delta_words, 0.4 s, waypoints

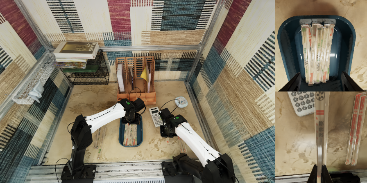R 181 808 299, 3 99 14, 100 -3 -2, 9. L -51 797 376, 3 99 11, 100 -2 -1, 69. Camera 915, -1 77 63, 100 1 0

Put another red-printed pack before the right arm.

R right 55 down 6 near 4 tipaway 1 ccw 3 tipleft 1 close 9 L left 7 down 3 near 3 tipnear 1 ccw 1 tipleft 2 open 2
